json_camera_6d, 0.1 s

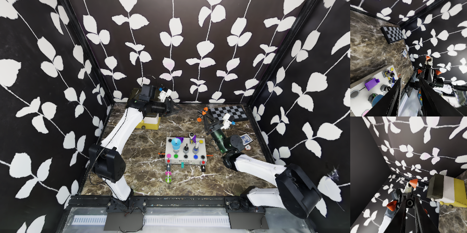R 153 -4 719, -47 -85 25, -4 31 95, 16. L 15 -32 747, 88 11 46, 47 -30 -83, 37. Camera 886, 1 -63 -77
{"right": {"position": [0.153, -0.004, 0.719], "rotation": [0.882, -0.435, 0.180, -0.042, 0.306, 0.951], "gripper": 0.016}, "left": {"position": [0.015, -0.032, 0.747], "rotation": [-0.048, -0.949, 0.313, 0.468, -0.298, -0.832], "gripper": 0.037}}

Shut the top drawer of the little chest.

{"right": {"position": [0.153, -0.004, 0.719], "rotation": [0.883, -0.435, 0.179, -0.043, 0.305, 0.951], "gripper": 0.001}, "left": {"position": [0.040, -0.024, 0.735], "rotation": [-0.020, -0.892, 0.452, 0.347, -0.430, -0.833], "gripper": 0.038}}
